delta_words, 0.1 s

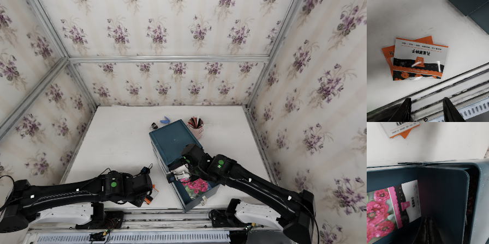R 6 679 318, -43 79 43, -34 -58 74, 0. L -192 772 220, 11 97 20, 91 -2 -41, 38. Camera 866, 0 76 65, 100 0 0

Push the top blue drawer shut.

R left 6 up 9 away 7 tipaway 2 tipleft 1 L left 4 down 4 away 4 tipaway 2 ccw 1 tipleft 1 open 1
